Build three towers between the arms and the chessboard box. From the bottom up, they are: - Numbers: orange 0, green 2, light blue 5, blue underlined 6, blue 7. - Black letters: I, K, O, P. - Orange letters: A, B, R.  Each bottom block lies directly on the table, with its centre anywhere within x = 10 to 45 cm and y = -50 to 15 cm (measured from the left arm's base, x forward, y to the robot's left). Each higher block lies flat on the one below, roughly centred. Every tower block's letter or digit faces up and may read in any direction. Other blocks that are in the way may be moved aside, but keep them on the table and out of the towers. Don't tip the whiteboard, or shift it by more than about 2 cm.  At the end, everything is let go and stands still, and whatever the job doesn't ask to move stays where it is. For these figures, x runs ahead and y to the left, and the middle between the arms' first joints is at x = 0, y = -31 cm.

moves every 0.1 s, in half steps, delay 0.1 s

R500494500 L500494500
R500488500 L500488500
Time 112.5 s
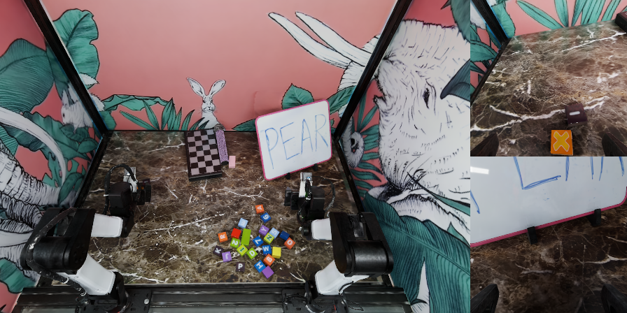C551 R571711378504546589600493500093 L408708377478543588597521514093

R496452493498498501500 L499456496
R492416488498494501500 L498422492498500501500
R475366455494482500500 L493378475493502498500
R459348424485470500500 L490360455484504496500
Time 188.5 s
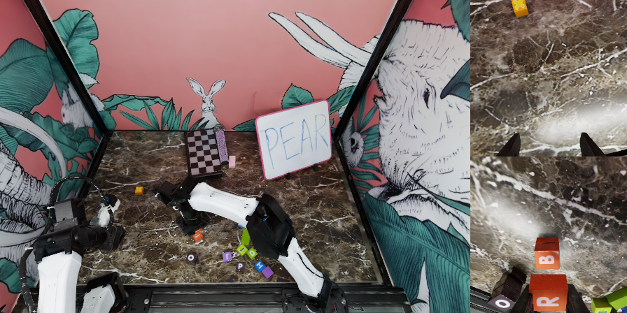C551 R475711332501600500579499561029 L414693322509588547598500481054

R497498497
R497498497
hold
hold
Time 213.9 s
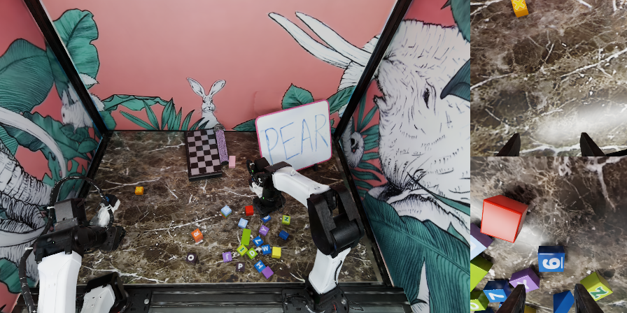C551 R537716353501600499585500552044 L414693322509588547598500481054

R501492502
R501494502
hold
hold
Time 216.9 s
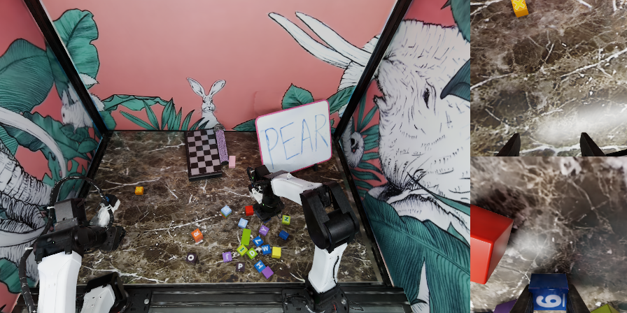C551 R538726353501600500585499553029 L414693322509588547598500481054

R500500500500500500491
R500500500500500500491
R500490500
R500480500
R492438500
R484396502500498500490
R444362509502492501490
R410346504503486503490
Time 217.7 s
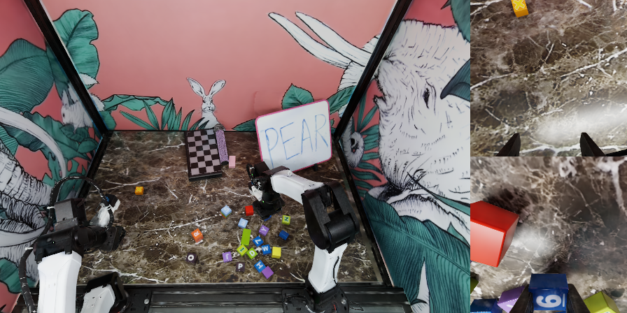C551 R537720354501600499584500554029 L414693322509588547598500481054

R367382493500480500490
R350426483493478498490
R361480478487482491490
R385508480487486489490
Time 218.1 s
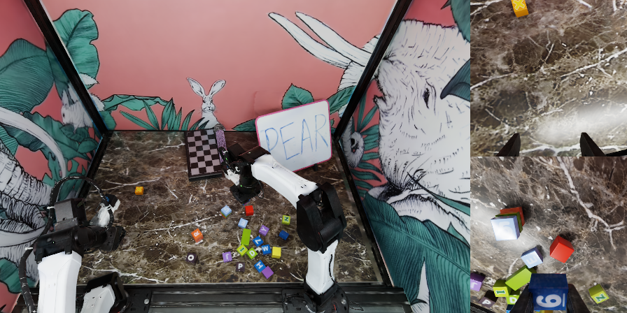C551 R512702358497600505575499566029 L414693322509588547598500481054

R431516484492494492490
R464516489495500495490
R490512492
R495508497
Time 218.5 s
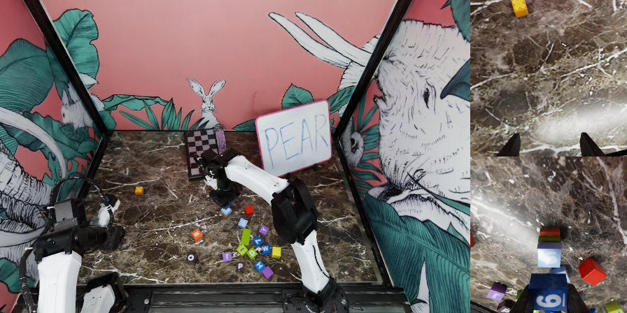C551 R499706356501600500571499571029 L414693322509588547598500481054

hold
hold
hold
hold
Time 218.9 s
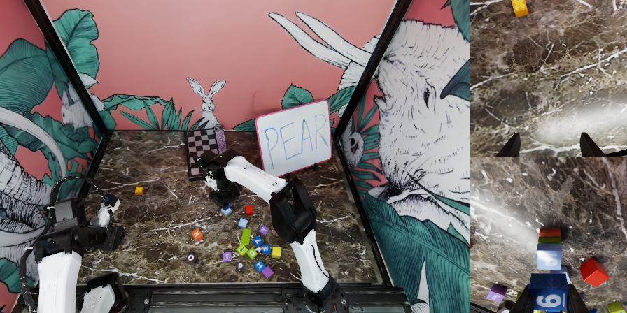C551 R499707356501600499571499570029 L414693322509588547598500481054

hold
hold
hold
hold
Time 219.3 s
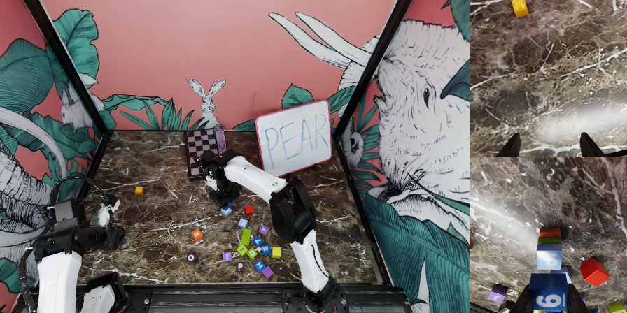C551 R499707356501600499572499569029 L414693322509588547598500481054

hold
hold
R501512502
R502528499
R502536499
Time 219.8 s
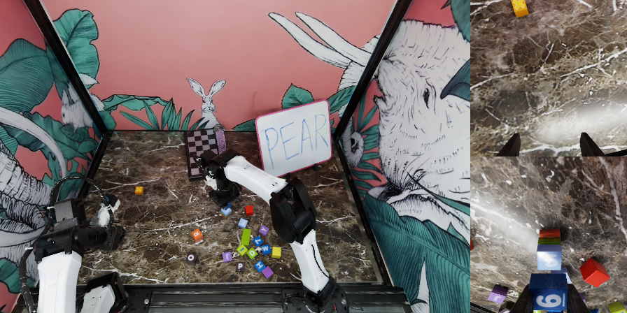C551 R499707356501600500572499569029 L414693322509588547598500481054

R505542496
R502536499
R502530499
R502526499
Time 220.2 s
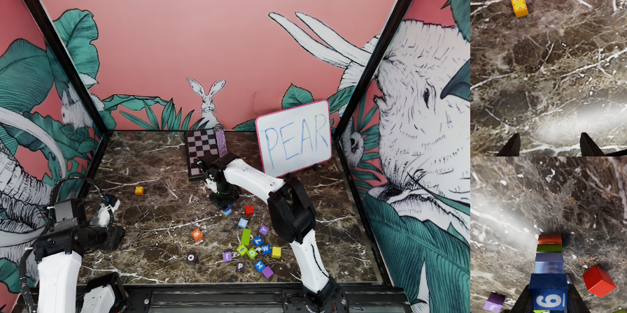C551 R499711356501600500572499569029 L414693322509588547598500481054

R503524497
R505520496
R505516496
R505514496
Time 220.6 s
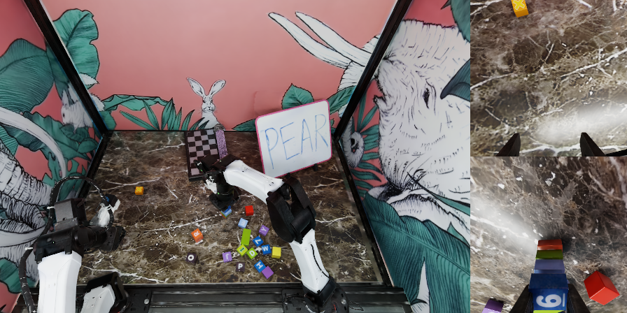C551 R499713356500600500572499569029 L414693322509588547598500481054

R507512494
R507512494
R507512494
R505508495
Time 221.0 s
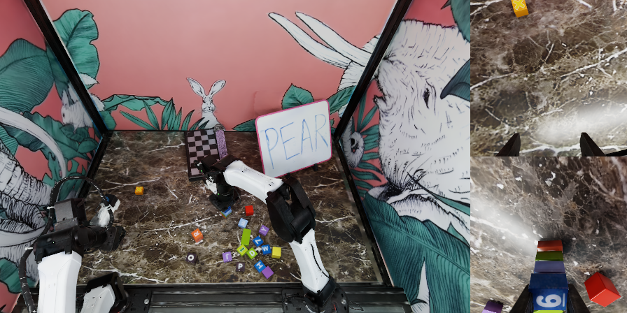C551 R499714356501600500572499569029 L414693322509588547598500481054

R503504497
hold
hold
hold
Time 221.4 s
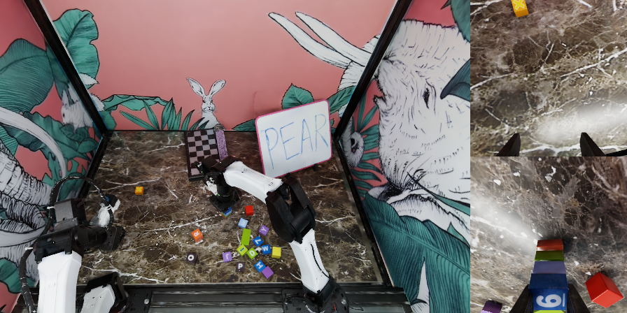C551 R499715356501600500572499569029 L414693322509588547598500481054

hold
R500500500500500500525
R502500499500500500526
R500500500500500500518
hold
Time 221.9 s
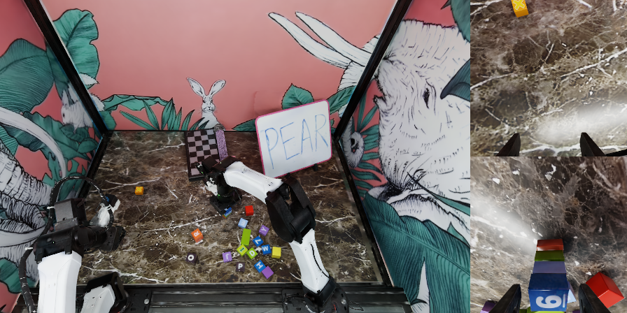C551 R500715355501600499572499569053 L414693322509588547598500481054

R499496502
R499496502
R499486502
R498476501
R501444496502496501500
R503414489502494501500
R514410453502478501500
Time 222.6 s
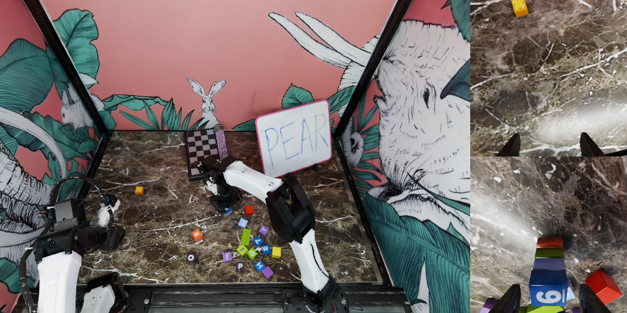C551 R500713355502600499572499569053 L414693322509588547598500481054

R523412417503464503500
R537434370501442502492
R544458343500428500492
R546480336500420500494
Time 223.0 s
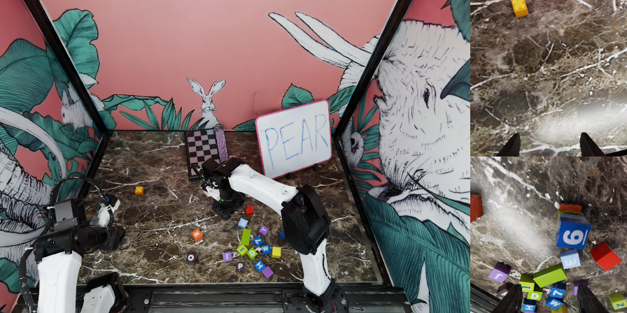C551 R502704346501600500563500578050 L414693322509588547598500481054

R542488341503418503500
R532508367504426507500
R525528387505434509500
R514550430505454509500
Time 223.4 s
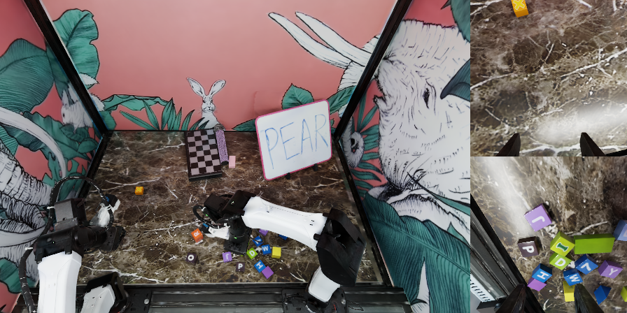C551 R512704315504600498522501597045 L414693322509588547598500481054

R502564462504472507500
R487548491505486509500
R480530503505492511500
R481514505505494509500
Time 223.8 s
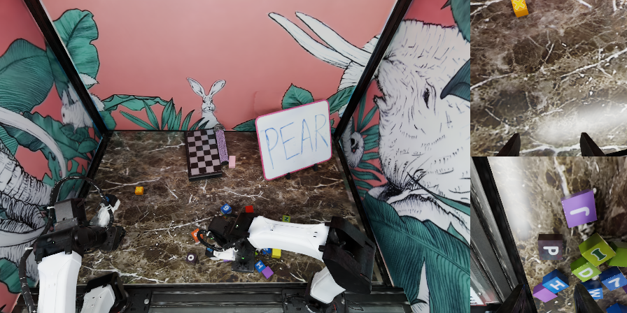C551 R515713307504600498508501600045 L414693322509588547598500481054

R488508503504496505500
R494504500
hold
hold
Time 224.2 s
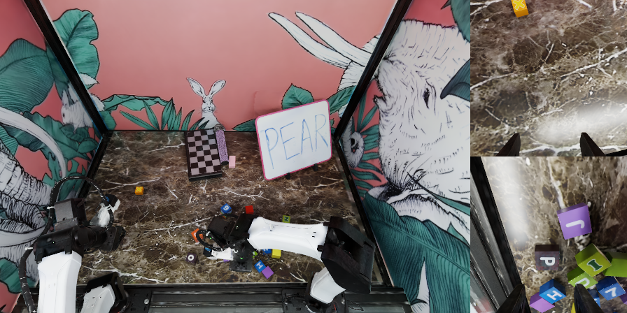C551 R513714308500600500507500600045 L414693322509588547598500481054

hold
R501502498
hold
hold
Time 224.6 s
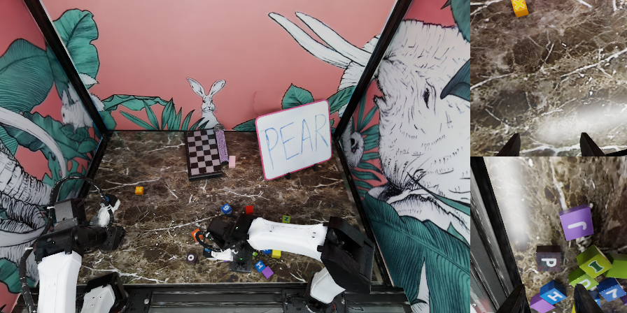C551 R513714307500600500506500600045 L414693322509588547598500481054

hold
R502514499
R504528499
R502538499
R498540501
R491534505
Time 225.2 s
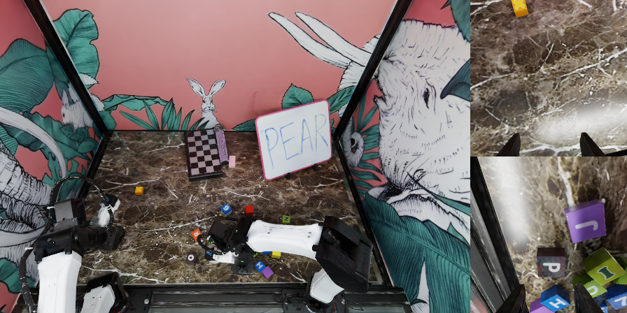C551 R514719307502600499506501600045 L414693322509588547598500481054

R489528505
R489522505
R491518505
R491516505
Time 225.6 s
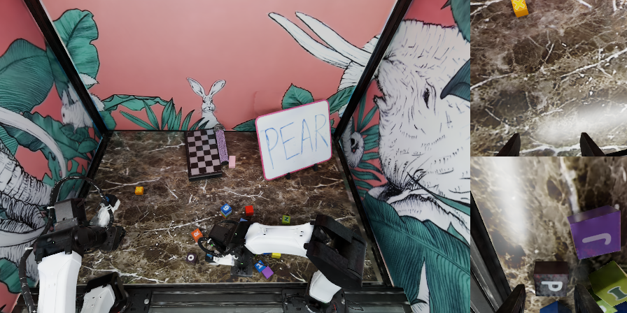C551 R514724307502600499506500600045 L414693322509588547598500481054

R493514504
R494508502
R496504501
R496500501
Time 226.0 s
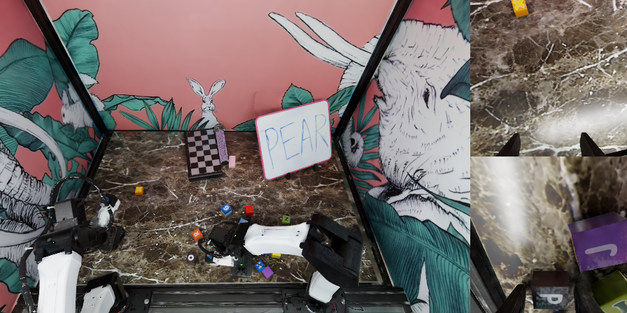C551 R514726307501600500506500600045 L414693322509588547598500481054

R497498503
hold
hold
R499498502501500502474
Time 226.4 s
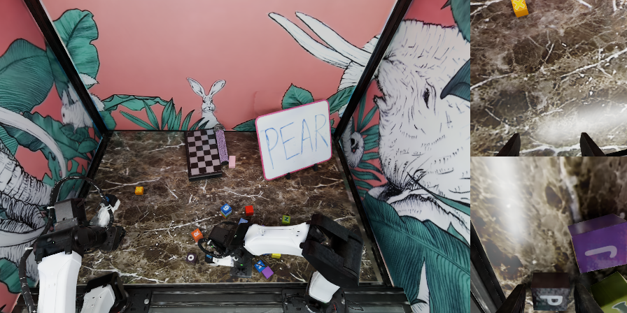C551 R514726307501600500506500600045 L414693322509588547598500481054

R498498501501500502474
R498498501501500502486
R498500501500500500491
R498498501500500500491
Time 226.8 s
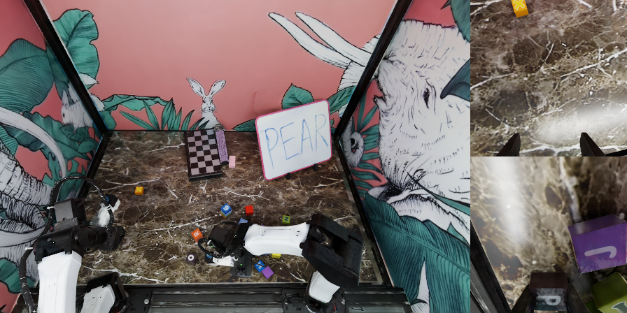C551 R514726307501600500506500600028 L414693322509588547598500481054

R498498501500500500491
R498490501
R498480501
R492438502
R482396503
R439364506501506504490
R412358503501512502490
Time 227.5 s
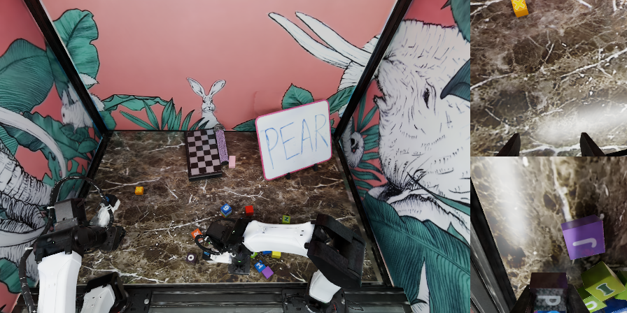C551 R510718308499600501505499600028 L414693322509588547598500481054

R378400502496520495490
R361448501492526488490
R373494499491528482490
R391508497494526485490
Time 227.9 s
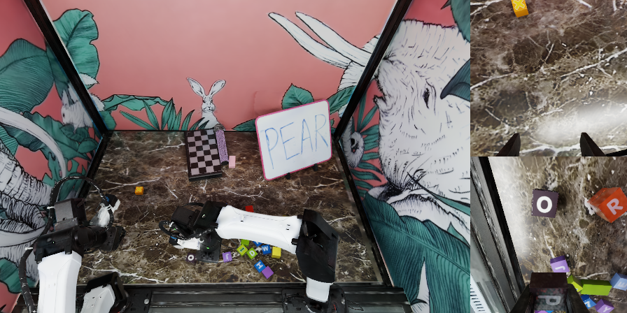C551 R485702311494600502510498599028 L414693322509588547598500481054

R436514495495522489490
R469520494495518491490
R498522494497512490490
R503520495498508492490
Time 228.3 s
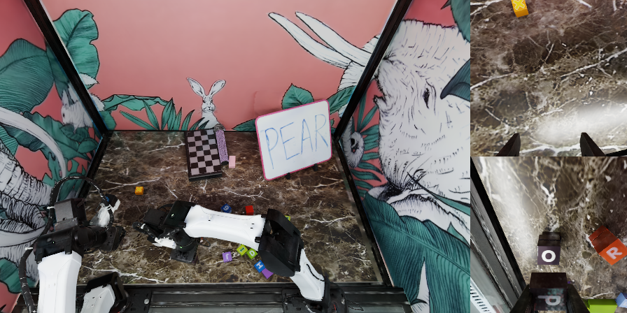C551 R472705311498600501518499598028 L414693322509588547598500481054

R501512498499506496490
R501506498
R501506498
R501506498
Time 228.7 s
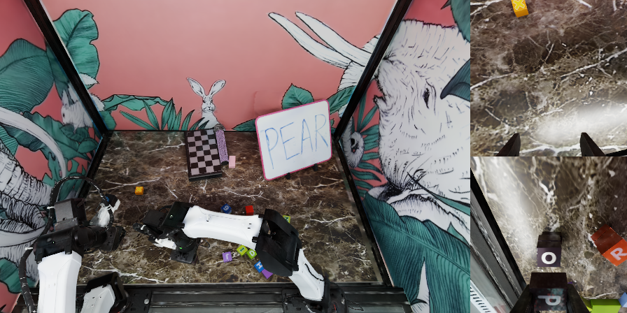C551 R472706311500600501520500598028 L414693322509588547598500481054

R501506496
R501506496
R501506498
R501506498
R502504499
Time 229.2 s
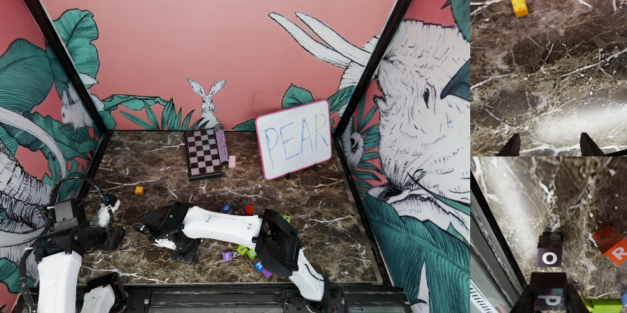C551 R472706311500600501521500598028 L414693322509588547598500481054

hold
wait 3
R498514501
R497530503500496500490
R497538503
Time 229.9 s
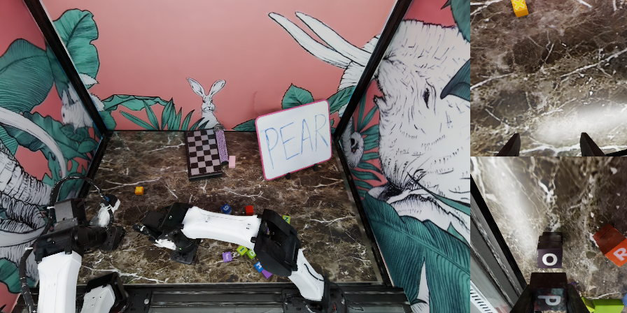C551 R472707311501600500521500598028 L414693322509588547598500481054

R497538503
R493530504
R491522505
R491518505
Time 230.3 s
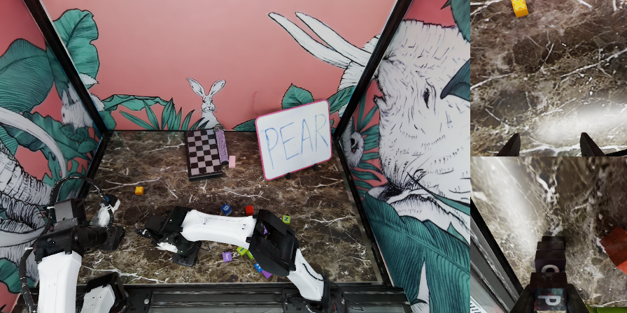C551 R473713311502600500521500598028 L414693322509588547598500481054

R493516504
R493512504
R495508504
R497506503
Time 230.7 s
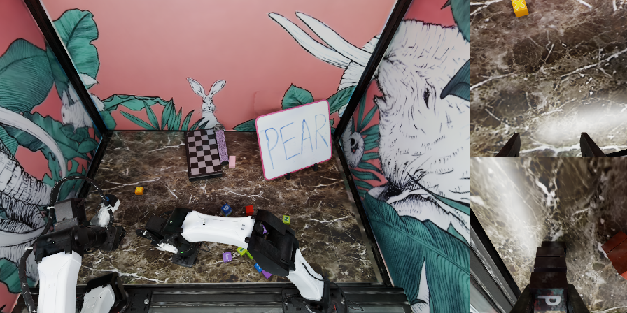C551 R472714311501600500521500598028 L414693322509588547598500481054

R497504503
R499504502
R499502502
hold
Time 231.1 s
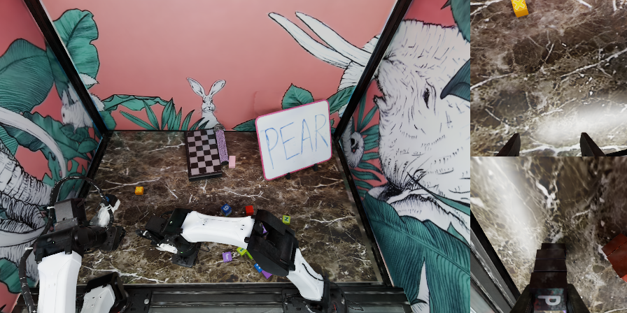C551 R472715311501600500521500598028 L414693322509588547598500481054

hold
hold
R501502502500500500526
R501500502500500500526
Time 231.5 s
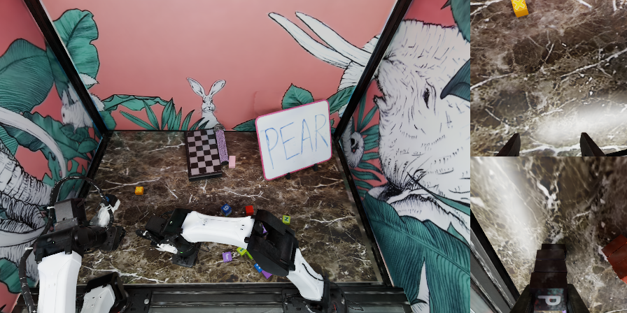C551 R472715311501600500520500598032 L414693322509588547598500481054

R501500502500502500518
R499496502
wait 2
R498486501
R498476501
R505444503
